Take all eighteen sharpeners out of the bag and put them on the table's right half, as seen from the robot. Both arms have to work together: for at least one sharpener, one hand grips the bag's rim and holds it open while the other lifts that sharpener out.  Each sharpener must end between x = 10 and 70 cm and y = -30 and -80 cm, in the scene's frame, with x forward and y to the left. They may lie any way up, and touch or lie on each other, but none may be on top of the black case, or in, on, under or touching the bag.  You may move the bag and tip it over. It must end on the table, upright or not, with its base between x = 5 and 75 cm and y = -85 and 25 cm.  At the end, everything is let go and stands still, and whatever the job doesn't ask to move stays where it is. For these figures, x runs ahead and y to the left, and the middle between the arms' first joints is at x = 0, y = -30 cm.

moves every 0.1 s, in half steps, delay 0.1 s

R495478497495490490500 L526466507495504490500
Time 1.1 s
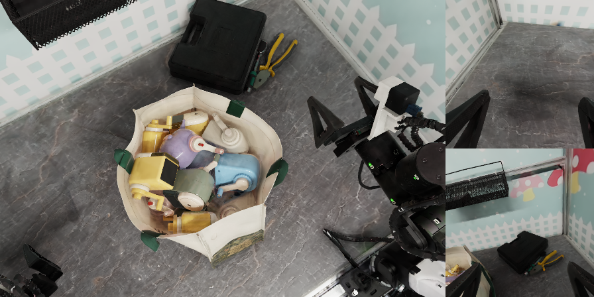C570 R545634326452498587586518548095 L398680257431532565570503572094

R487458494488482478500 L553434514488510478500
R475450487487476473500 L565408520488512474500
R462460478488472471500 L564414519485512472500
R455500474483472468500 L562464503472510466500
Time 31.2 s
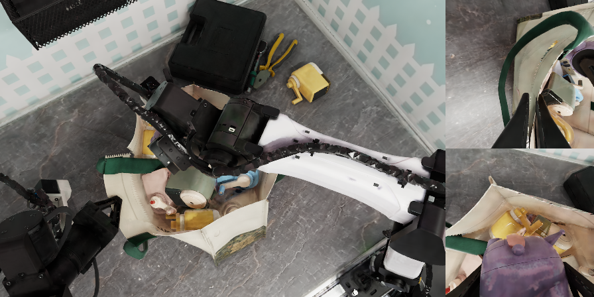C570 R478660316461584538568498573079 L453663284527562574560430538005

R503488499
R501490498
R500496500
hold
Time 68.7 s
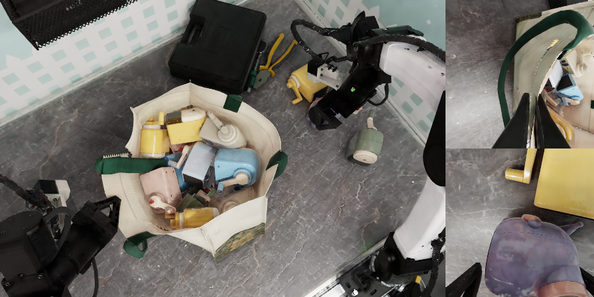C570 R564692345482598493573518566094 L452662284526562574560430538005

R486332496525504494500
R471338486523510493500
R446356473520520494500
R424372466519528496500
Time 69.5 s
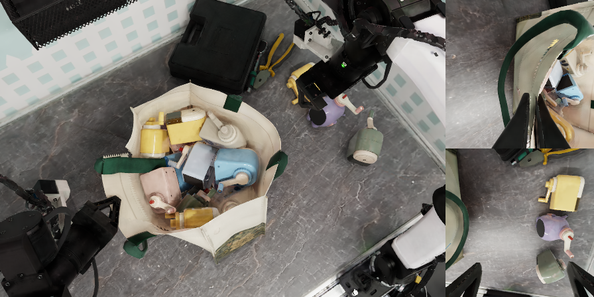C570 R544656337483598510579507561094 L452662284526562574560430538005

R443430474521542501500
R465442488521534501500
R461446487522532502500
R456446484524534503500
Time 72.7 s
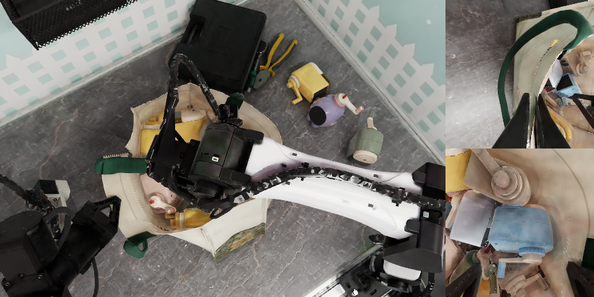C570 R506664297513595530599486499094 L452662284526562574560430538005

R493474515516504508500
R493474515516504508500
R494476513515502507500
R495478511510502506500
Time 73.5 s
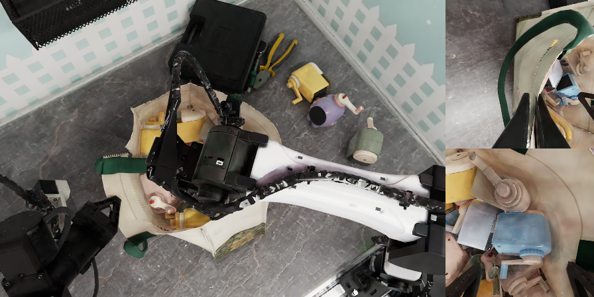C570 R505662299511593536599489497094 L452662284526562574560430538005

hold
hold
hold
hold
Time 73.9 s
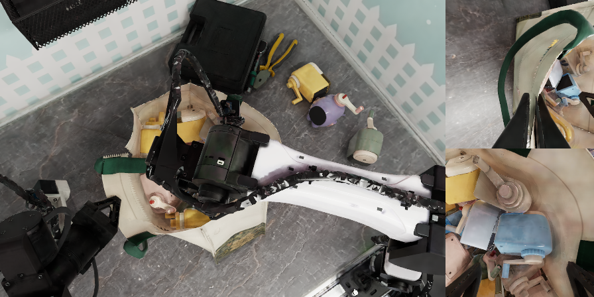C570 R505661299510593536599490497094 L452662284526562574560430538005

hold
R504528509503506495500
R509554520507512493500
R513574527505510492500
R516584531503508492500
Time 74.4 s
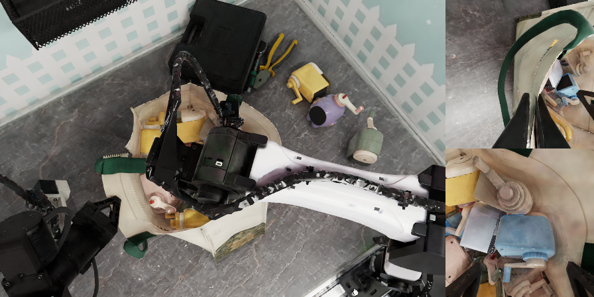C570 R505664300511592538599490496094 L452662284526562574560430538005

R513570532503506495500
R509556527
R514542516502502494500
R516536508498500492500
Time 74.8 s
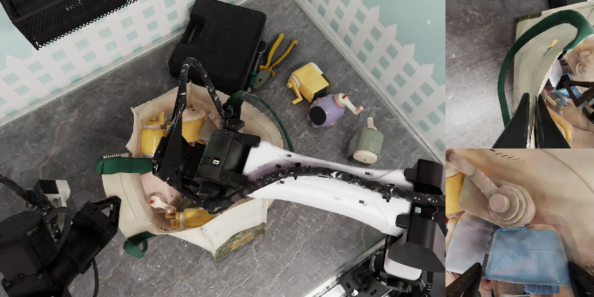C570 R505672304511591540599491493094 L452662284527562574560429538005

R516532508498502492500
R516532505496502491500
R516532505496502491494
R516532505496502491494
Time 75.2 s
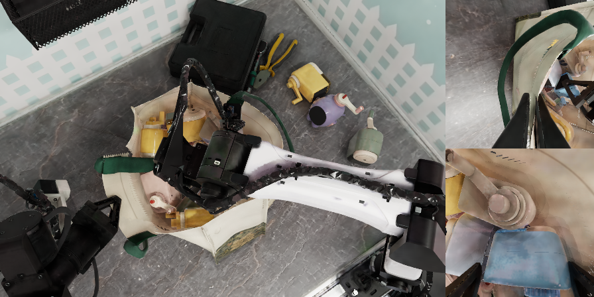C570 R505672304511591540599491493092 L452662284527562574559429538005

R516532505496502491488
R512530503497500493488
R510528504497500493488
R508526503497500493494
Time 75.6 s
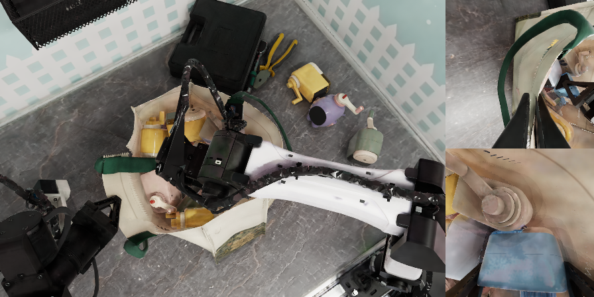C570 R506673304512591540599490493085 L452662285527562574559429538005

R508526503495502492494
R507514497495502492494
R504500493495502492504
R498474485498502496500
R492450476
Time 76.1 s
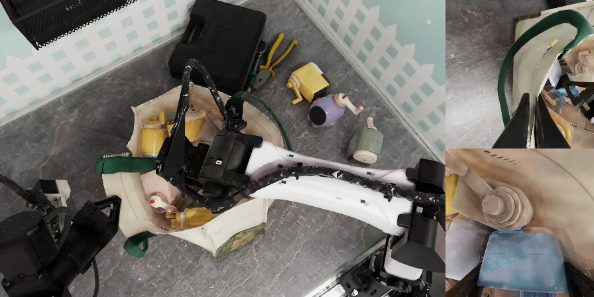C570 R506672305512591540599490493084 L452662284526562574560429538005

R490428468500502500500
R490416463502502501500
R500442467
R508472477499502494500
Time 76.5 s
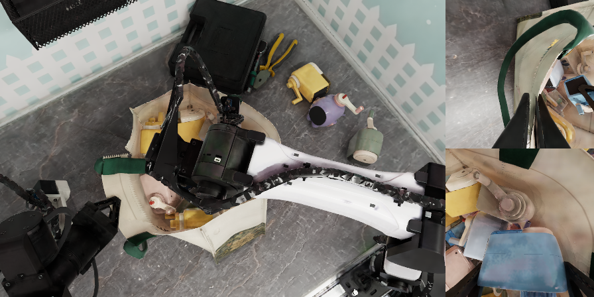C570 R503662302508591541600494492084 L452663284526563574561430538005

R516496486498502489500
R511500490498502492500
R505500492499502494500
R503498492
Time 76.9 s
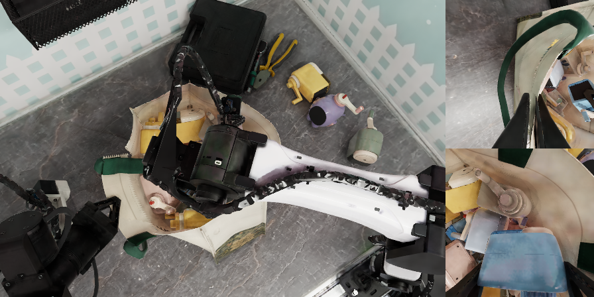C570 R504660301511591540599492492084 L452663284526563574561430538005

R502496494
R499496494
R499496497
hold
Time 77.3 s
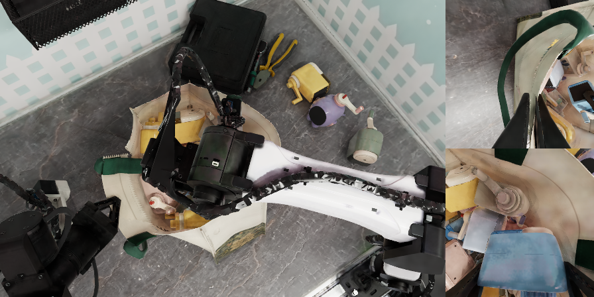C570 R504660300512591539599491491084 L452663284526563574561430538005

hold
hold
hold
R500456514505488510500
R502410527509478520500
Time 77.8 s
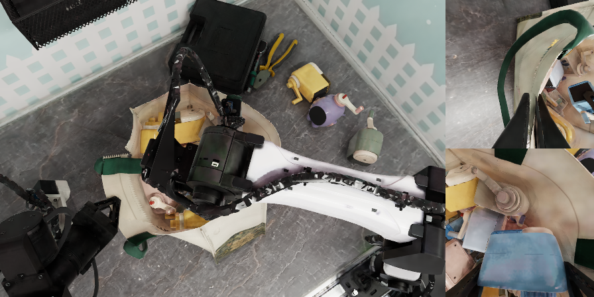C570 R504660300512591539599491492084 L452663284526563574560430538005

R517372537513468527500
R537344542515462533500
R575352538511462528500
R594374531508460521500
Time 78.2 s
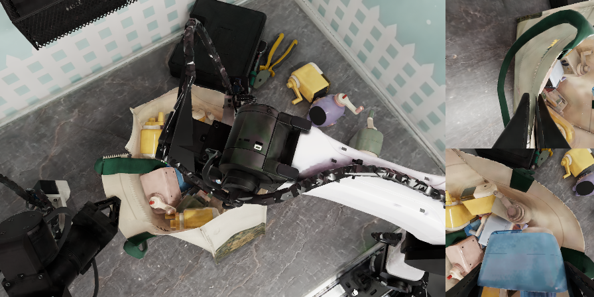C570 R507645304497590544600501504085 L452663284526563574560430538005

R597424514501462510500
R592464504496464502500
R583492496490466496500
R550502496492472497500
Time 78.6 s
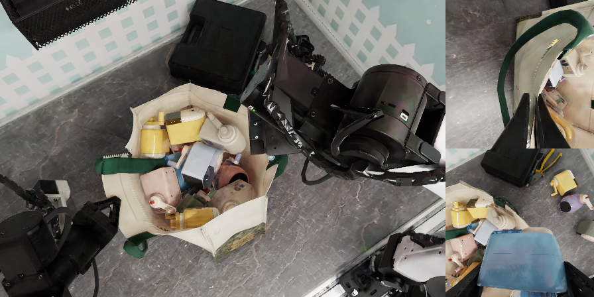C570 R526631309487589544598506517085 L452662284526562574560430538005

R549510493491474499500
R556518490488474500500
R570524490486474500500
R549510493492480505500
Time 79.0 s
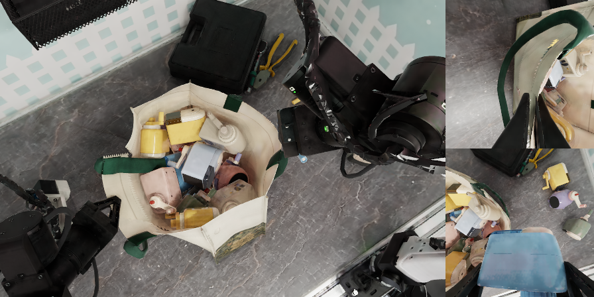C570 R535634309488592538597503523085 L452662284526562574560430538005

R542520486491476504500
R542534486488476500500
R553548486485476498500
R539532491490480501500
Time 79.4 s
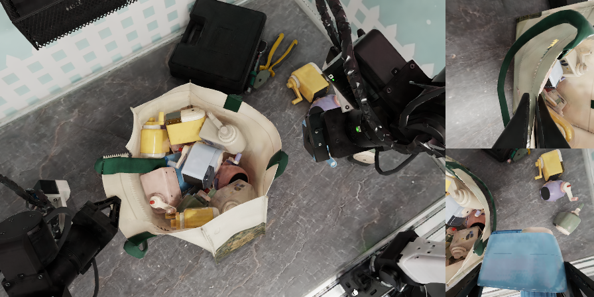C570 R546638308490595530596501529085 L452662284526562574560430538005

R534534488489478502500
R536540485489478502500
R548556483484478499500
R534540488489482502500
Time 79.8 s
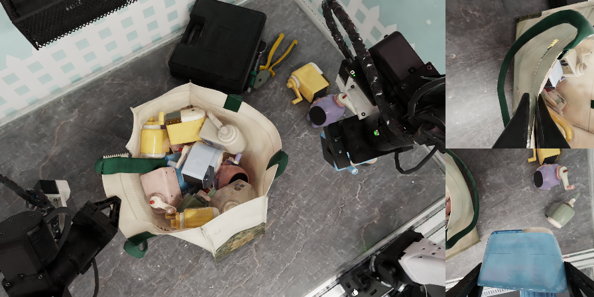C570 R555645306494598521594498533085 L452662284526562574560430538005

R529540488489480502500
R533546485487480501500
R547558482482480498500
R532542487489482502500
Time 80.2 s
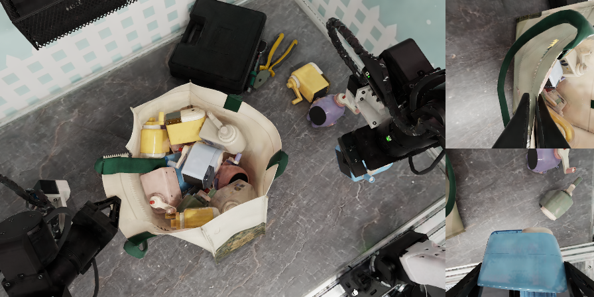C570 R565654304500599510592496538085 L452662284526562574560430538005

R527546487486480500500
R528552485482480498500
R533558485479482496500
R532566487471482494500
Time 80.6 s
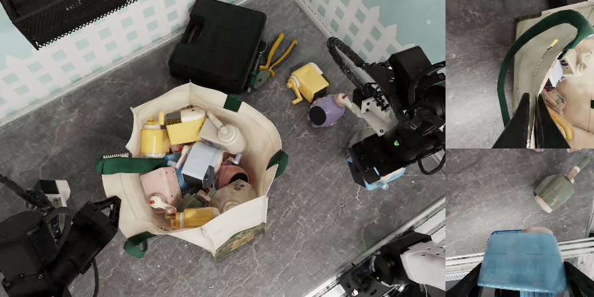C570 R571660302504600502590496543085 L452662284526562574560430538005

R528572489466482490500
R523574491462482485500
R516572489460484484500
R510576492473488490500
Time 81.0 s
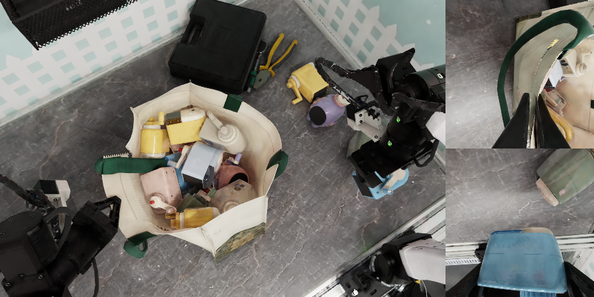C570 R575670301512598483587498549085 L452662284526562574560430538005

R505580492485492498500
R502568489494496501500
R498558496
R497552498501498506500
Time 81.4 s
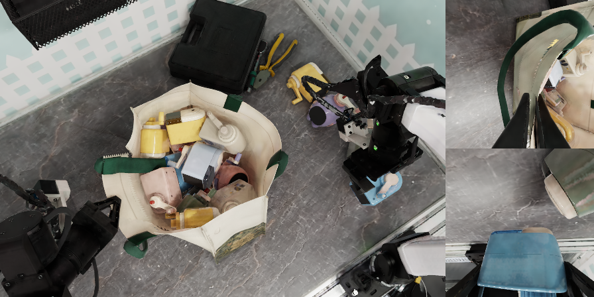C570 R577681300518595474585498552085 L452662284526562574560430538005

R498550496500498504500
R497544493498498506500
R497538493497498505500
R497528493497498505500
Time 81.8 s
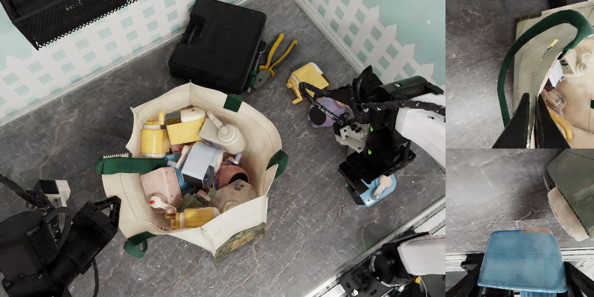C570 R577687301518595476585497552085 L452662284526562574560430538005

R498524489497498505500
R499524487497498505500
R498528485495498504500
R498528485495498504500
